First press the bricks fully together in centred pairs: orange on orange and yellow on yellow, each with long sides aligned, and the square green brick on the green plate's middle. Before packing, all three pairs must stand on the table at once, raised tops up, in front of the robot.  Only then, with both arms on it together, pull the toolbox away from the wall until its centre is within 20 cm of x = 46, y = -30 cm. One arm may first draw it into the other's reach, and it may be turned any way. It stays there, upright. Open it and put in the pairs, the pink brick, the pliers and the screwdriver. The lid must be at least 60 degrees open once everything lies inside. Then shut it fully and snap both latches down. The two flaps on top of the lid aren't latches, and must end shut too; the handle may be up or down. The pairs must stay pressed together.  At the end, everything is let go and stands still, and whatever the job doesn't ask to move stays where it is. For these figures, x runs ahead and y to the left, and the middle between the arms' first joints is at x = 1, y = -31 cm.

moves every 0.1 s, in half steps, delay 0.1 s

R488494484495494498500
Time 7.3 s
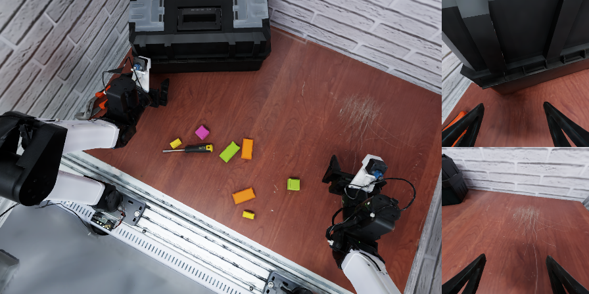C577 R589662280526543586596497473090 L445671348516544588596515475090

R475486468487486497500
R446484467479478495495
R421492472472470494495
R427514478470474497500
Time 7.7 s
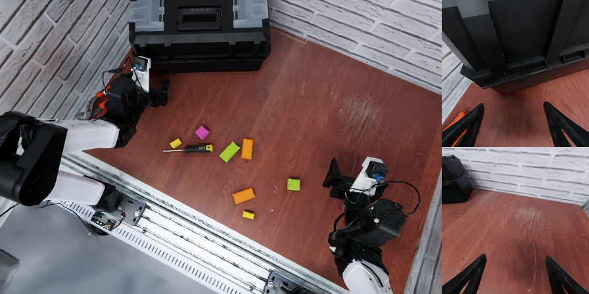C577 R584656276522546586598493479086 L445671348516544588596515475090

R419526493468474498492
R419520504470476497492
R415510513472476494500
R419504516474480493492
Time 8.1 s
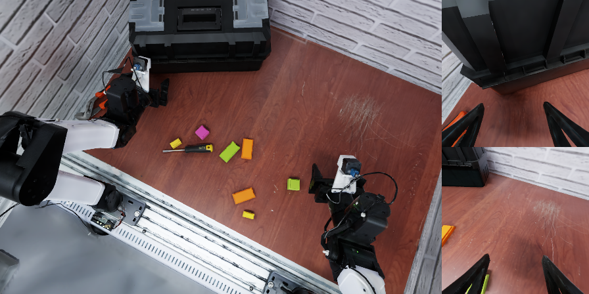C577 R569661277508558581600491497078 L445671348516544588596515475090

R424506518475482490493
R424510518473482491500
R424516518471484490492
R424518518471484490492
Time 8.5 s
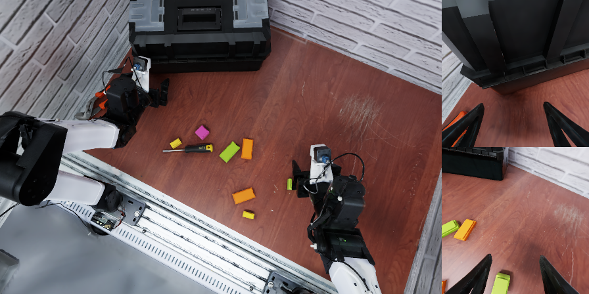C577 R554661282500566575599487512068 L445671348516544588596515475090

R424516518471484490495
R427516519471482492492
R427516519471482492492
R424516518471482492500
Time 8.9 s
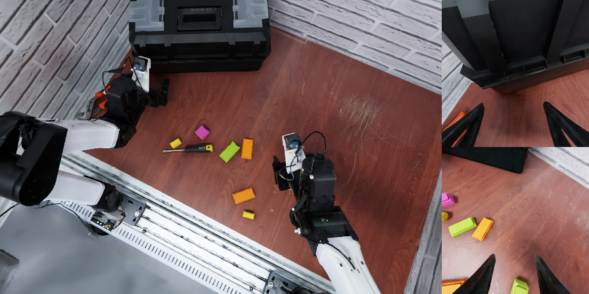C577 R540663287494575566596486525056 L445671348516544588596515475090

R421516517471482490492
R420516515471482490492
R422516514471482490500
R453514503478488491500
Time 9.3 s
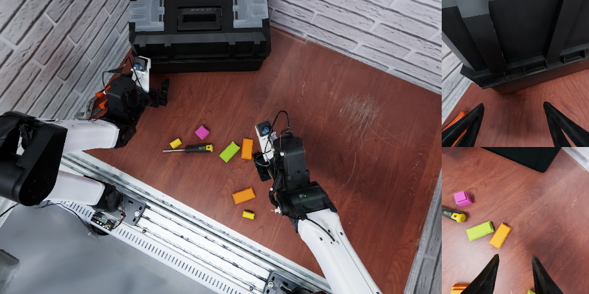C577 R525664292489582556591487538049 L445671348516544588596515475090

R452516502478488491495
R445516502475486490495
R425514515473480491500
R416514515471478490500
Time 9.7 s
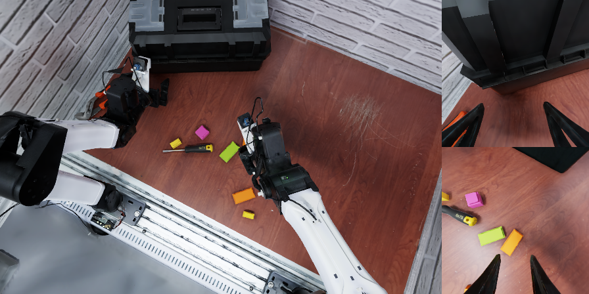C577 R514665296487587547588488546044 L445671348516544588596515475090

R419516509469476491500
R423518502468476489500
R421522499466474490500
R426524494465476488500
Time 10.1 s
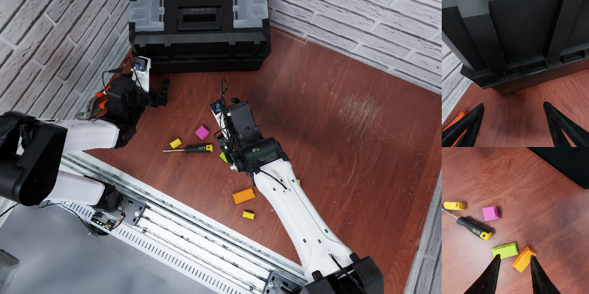C577 R500665302486592537582489557044 L445671348516544588596515475090

R435524490466478490500
R452524479469480491500
R465528475471484492500
R474532475474486493500
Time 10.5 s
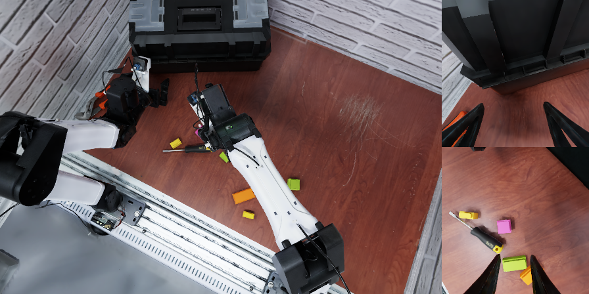C577 R490667305485595528576493565044 L445671348516544588596515475090

R477532476477488494500
R480532477479488495500
R480528478482490495500
R481524480483490497500
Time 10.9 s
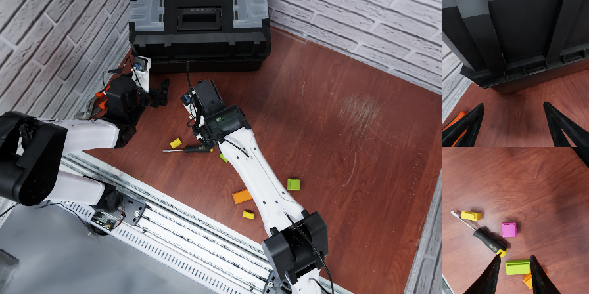C577 R487670306486597522573495568044 L445671348516544588596515475090

R480522483485492496500
R482524482485492496500
R483524479485492496500
R488522477485492496500
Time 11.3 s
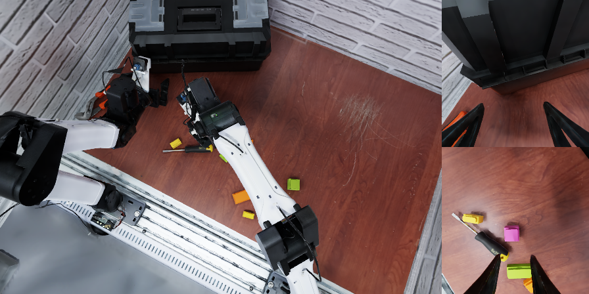C577 R484672306486597519572496570044 L445671348516544588596515475090

R493518477487494497500
R496514478488496499500
R496514479490496498500
R496514479490496498500
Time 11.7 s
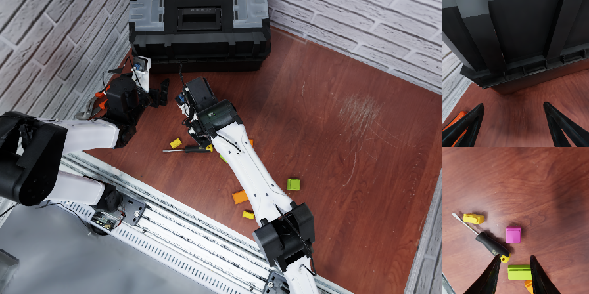C577 R484672306486597518571497570044 L445671348516544588596515475090

R496514479490496498500
R496512482490496498500
R496510488493498499500
R497508495
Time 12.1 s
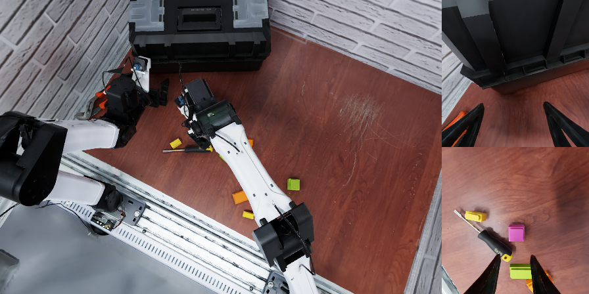C577 R483674304487598514570499571044 L445671348516544588596515475090

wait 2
R499496503
R499496503
R499496503
hold
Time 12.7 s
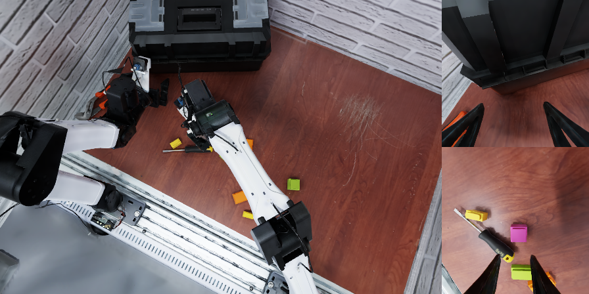C577 R483674304487598514570500572044 L445671348516544588596515475090

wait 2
R489518514504500503506
R476538528507500505506
R478550527504500504500
R481552521504502504500
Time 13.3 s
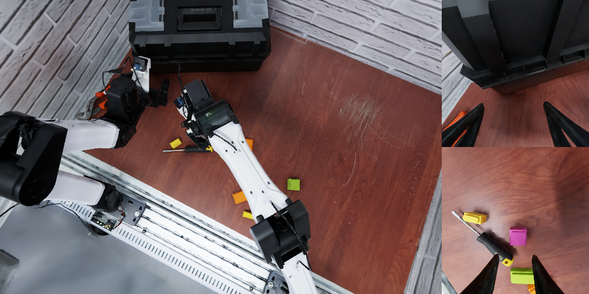C577 R482678305486598514570500572049 L445671348516544588596515475090

R487542513
R492534511506502504500
R495534507
R496532504
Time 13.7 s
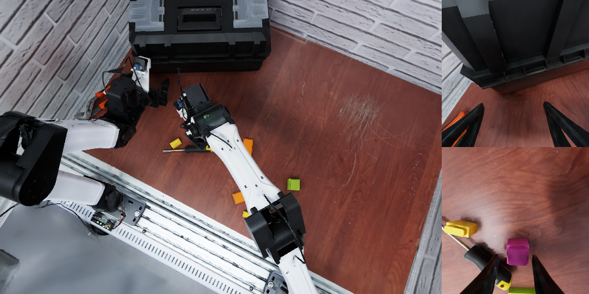C577 R481684306486598515569499572049 L445671348516544588596515475090

R496520504
R496514504
R498512501500502500460
R499512498498502501460
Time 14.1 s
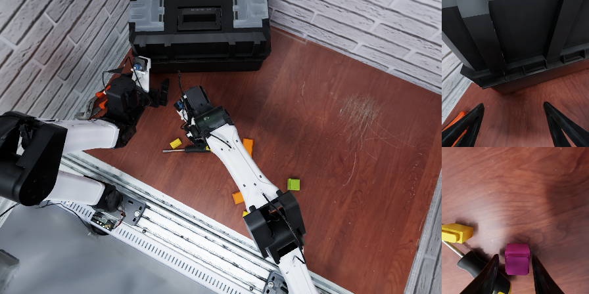C577 R480685307485597516569499572032 L445671348516544588596515475090

R499510498498502501468
R499512498498502501470
R501512497498502501470
R501512497498502501470
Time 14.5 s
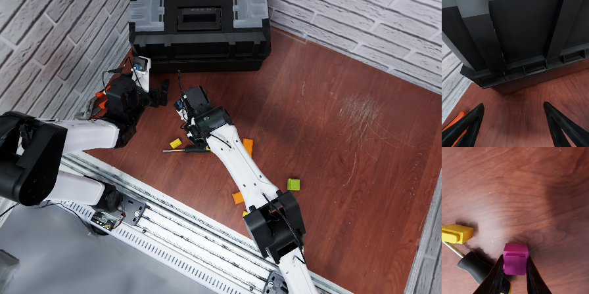C577 R480685308484597517570499572031 L445671348516544588596515475090

R504496494
R505482491
R508458489
R510434488
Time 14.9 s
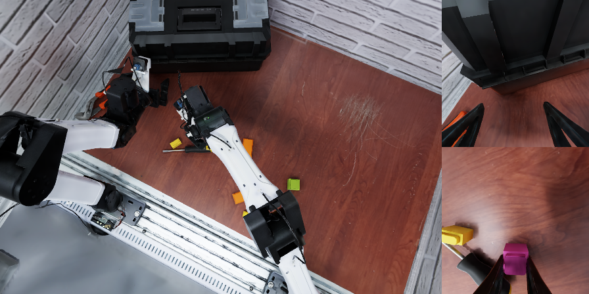C577 R480685308484597517570499572031 L445671348516544588596515475090

R510420488
R508412494
R507428496
R507438496
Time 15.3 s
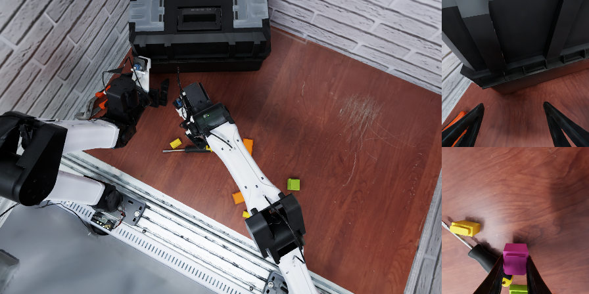C577 R480680306485598514570500572031 L445671348516544588596515475090

R505448497
R504450500
R504450503505500502490
R504450503506500504490
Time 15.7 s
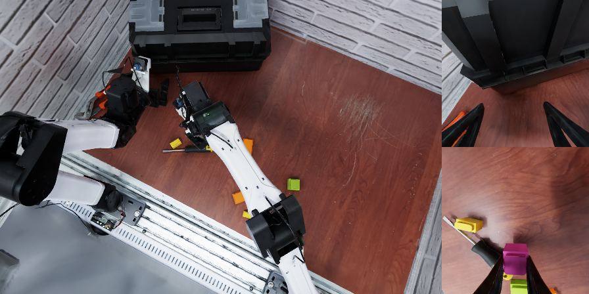C577 R481680305486598513570501572031 L445671348516544588596515475090

R503452505508500503490
R503462505506500504490
R503474505
R502492504
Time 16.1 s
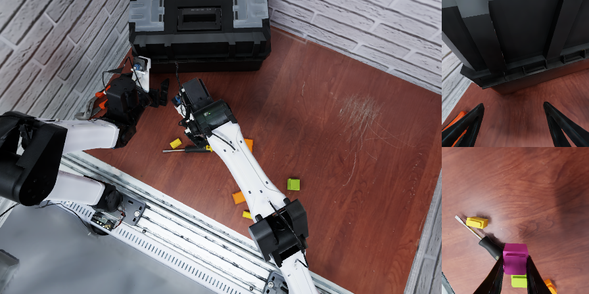C577 R481673306484597516570499572031 L445671348516544588596515475090

hold
R500506500
R500506500
R500506500
R500506500
R500506500
R500504500
R500504500
R500504500
R500506500
R500504500
R500504500
R500504500
R500504500
R500504500
R497496477500496500490
R494488452502492499490
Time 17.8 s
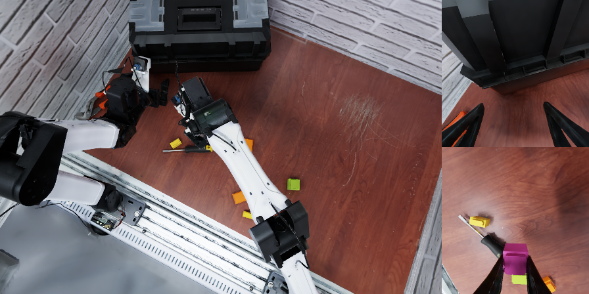C577 R481674305484598515570500572031 L445671348516544588596515475090

R492486426502486499490
R477468422508482503490
R467464425512478507490
R471472450512484507490
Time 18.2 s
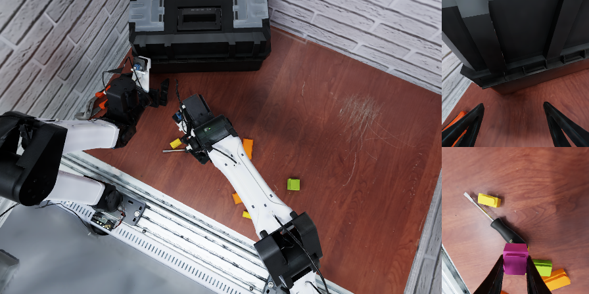C577 R481674291486598511565501576031 L445671348516544588596515475090

R474494452509482505490
R475510450507480505490
R476518438505478502490
R473510446506478504490
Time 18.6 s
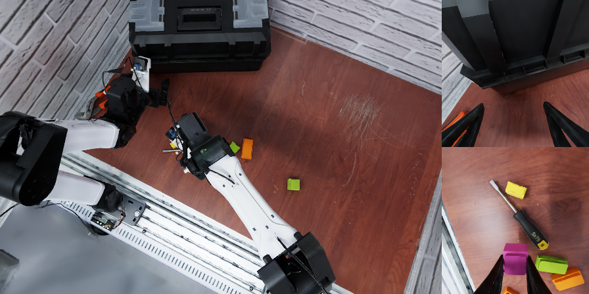C577 R479677280485598510558501582031 L445671348516544588596515475090

R472506471507482505490
R479508488508488507490
R484514495507492505490
R488516493506492504490
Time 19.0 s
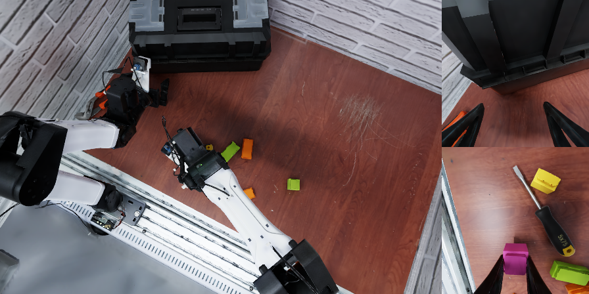C577 R476681276483598510552501585031 L445671348516544588596515475090

R486510494506492504490
R487506495504494503490
R489506496504496503490
R491510495
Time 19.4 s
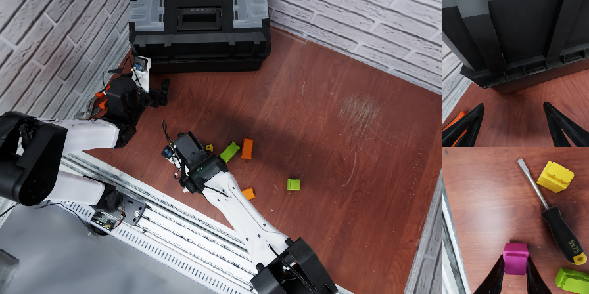C577 R475683275482598511551500586031 L445671348516544588596515475090

R493516495
R493516495
R493512495
R493510495
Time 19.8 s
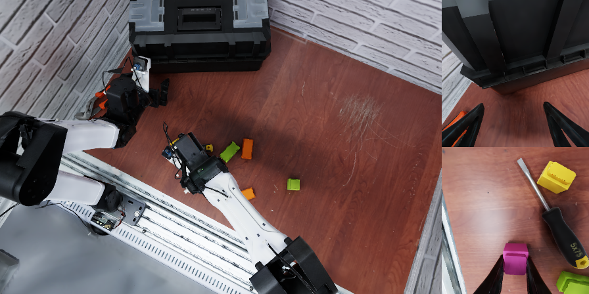C577 R475684276481597512551499586031 L445671348516544588596515475090

R494510492
R496508491
R496508491
R496508491
R496508491
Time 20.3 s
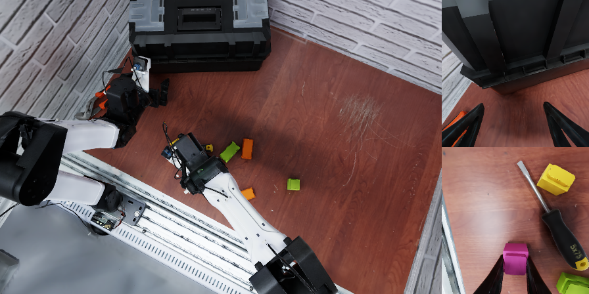C577 R475684275480597512550499586031 L445671348516544588596515475090

R499508494
R501508497
R502504499
R503504501
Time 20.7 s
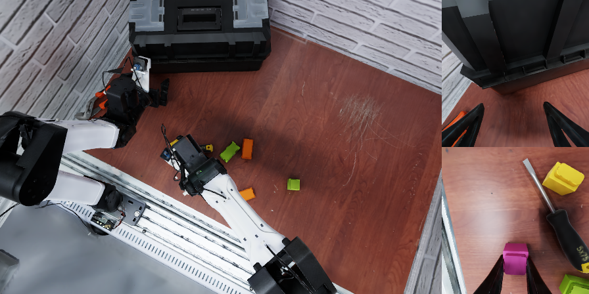C577 R474685274481597512549499587031 L445671348516544588596515475090

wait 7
R500500500
R500498500
R500496500500500500515
R501496502500500500514
R500496500500500500513
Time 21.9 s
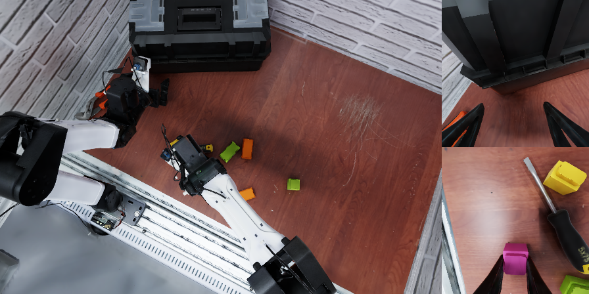C577 R474685274481597512549499587043 L445671348516544588596515475090

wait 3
R505468497497508499500
R508442494496518497500
R528420497494530496500
R546406504494540496500
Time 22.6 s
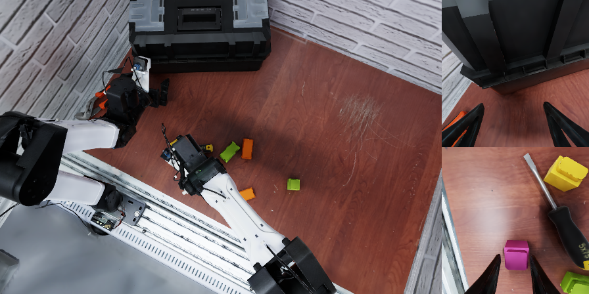C577 R475683273483598509553502585044 L445671348516544588596515475090

R553408507496538497500
R574422515498540496500 L500496491497504504500
R588440521497542495500 L500494482495508507500
R599454520496542493500 L500490473492512511500
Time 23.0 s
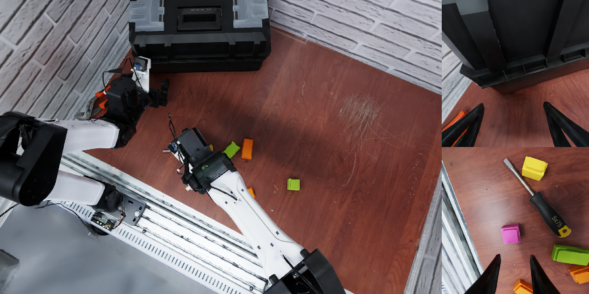C577 R483675275485599507566505575044 L445671348516545588595516474090

R605462513496542493500 L506488457489520514500
R605464504496542493500 L508498440483526520500
R596468495496540493500 L511506432479526521500
R595466489496540493500 L519516421477528525491
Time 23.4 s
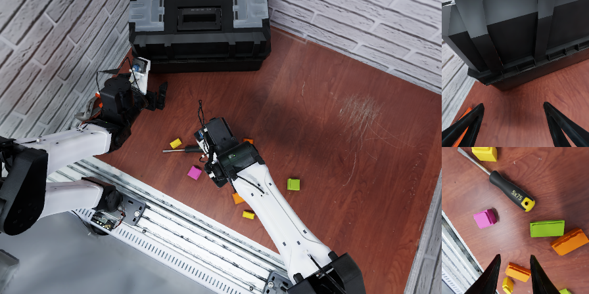C577 R499673278488599506579506560044 L446666342520548585592521467090

R597468483496542493500 L524524412475530526491
R590468480496540491500 L525528412475530526495
R591466477497540490500 L526530409475528526492
R590464475496540491500 L527532406475528526493
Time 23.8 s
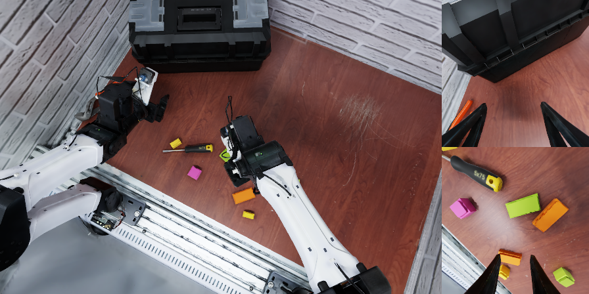C577 R512671277491600504589506545044 L451666331527557578584526452078

R590466471496538491500 L525530407478526527500
R593464472496540491500 L524526408478524527493
R591466468496540491500 L523526411480522528493
R590466466495538489500 L524522412480522528495
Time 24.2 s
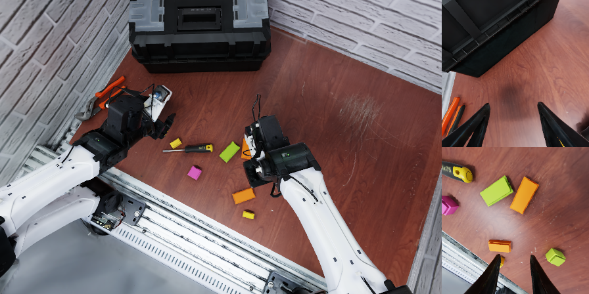C577 R526668274494600502596506528044 L458669317532567567572529437068

R592466465493538490500 L526512418484520526492
R591466464493538490500 L529502423486518525493
R592466461493540490500 L530496425486516522500
R587468459493536490500 L529494428488514521492
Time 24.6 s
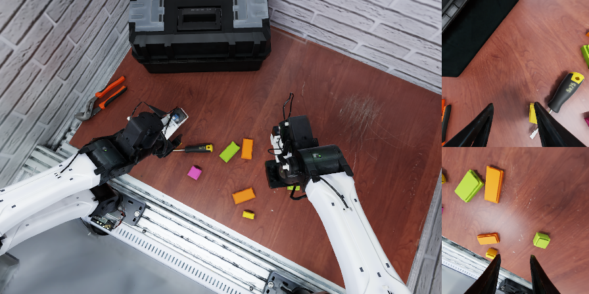C577 R540665272495600499599505510044 L465671302534576556556532423061

R581468460493534490500 L529498428486514522492
R575470463493532490500 L529500428487514524500
R552476470495524489500 L530500429487514524493
R533478477497514490500 L532498430489514523493
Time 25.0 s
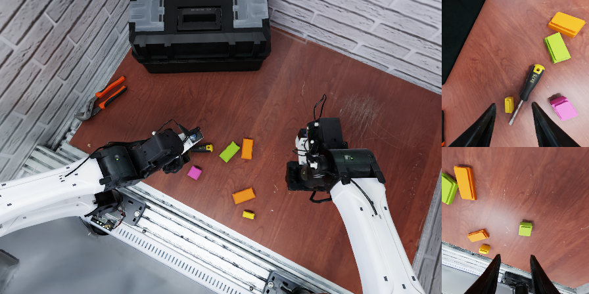C577 R551663268497600496600503494044 L473671289533582546541532415051

R516480483500508491500 L533496432488514521500
R513480487501506493500 L536494433488514521493
R512480488501506493500 L537494435488516521493
R512480488502504495500 L539494434488516521500
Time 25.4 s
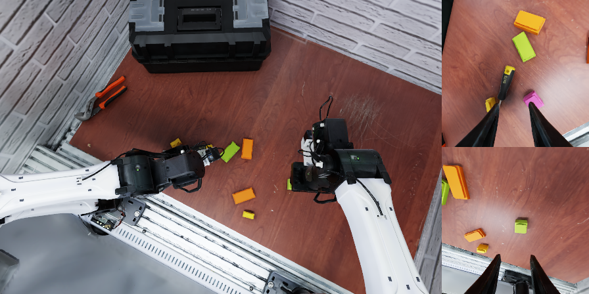C577 R552663267498600494600502493044 L482670278530588537527530409041

R509482491502504495500 L541496433488518521494
R506488495 L541496430486520522494
R504496496 L541496433486520522500
L542498432485522523500
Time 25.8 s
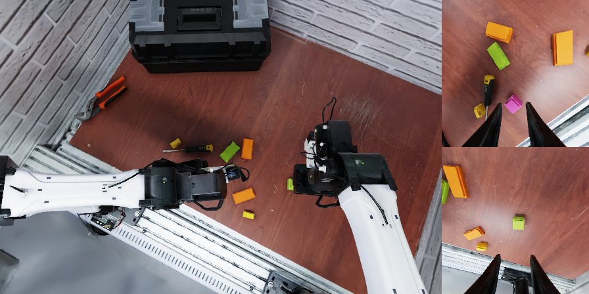C577 R553661266500600495600500491044 L491670267526592530513527405035

L541498430484524526500
L539500434486524525500
L539500434484526526500
L540500436485528528500
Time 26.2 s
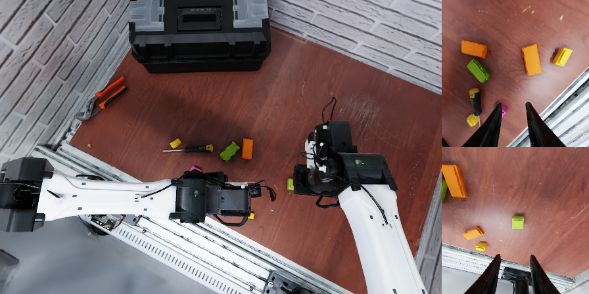C577 R553661266500600495600499491044 L501669257521596520500521402035

L536500442485528528500
L536502442485528528500
L527504446485528528500
L523506451486526527500
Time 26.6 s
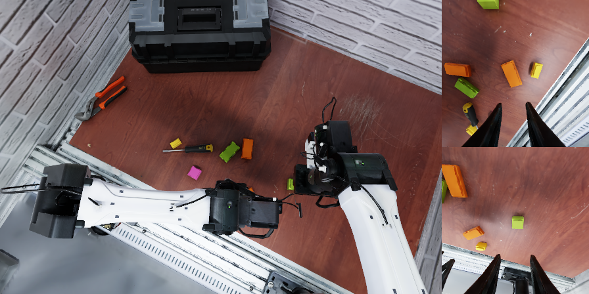C577 R553661266500600495600499491044 L512669249515598512487514402035

L510506462490522525500
L502510468491520522500
L497516475493516521500
L496518478494514519500
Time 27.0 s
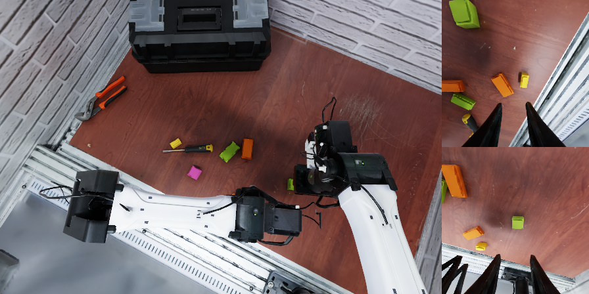C577 R553661266500600495600499491044 L517670244511599507477509403035

L495518480493512517500
L495514480495512516500
L496512482494512514500
L498512483495510513500
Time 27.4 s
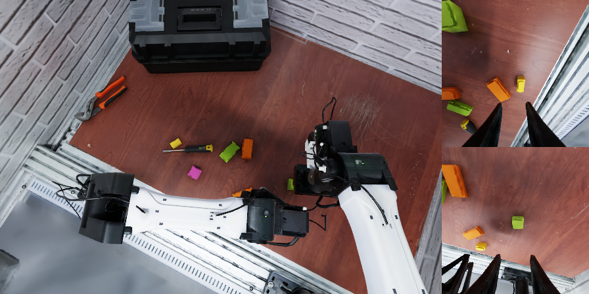C577 R553661266500600495600499491044 L519672242507600504473506404035

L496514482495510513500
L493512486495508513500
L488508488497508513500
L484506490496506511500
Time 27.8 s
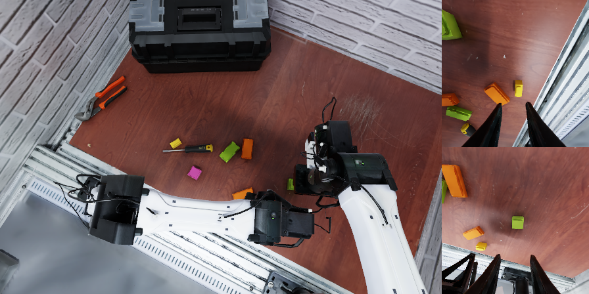C577 R553661266500600495600499491044 L521673241506600503471505405035

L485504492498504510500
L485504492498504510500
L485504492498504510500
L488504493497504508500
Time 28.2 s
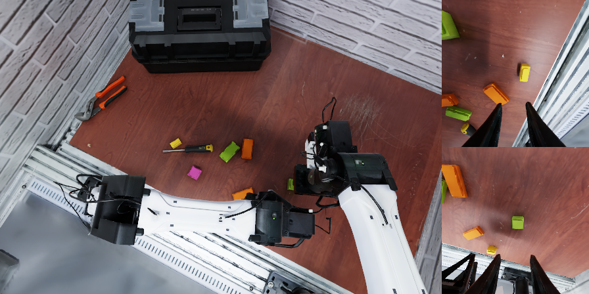C577 R553661266500600495600499491044 L520673240504600503470504405035

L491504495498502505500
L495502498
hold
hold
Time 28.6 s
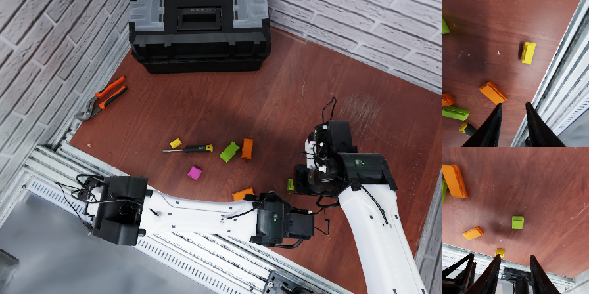C577 R553661266500600495600499491044 L519674240501600502469502405035

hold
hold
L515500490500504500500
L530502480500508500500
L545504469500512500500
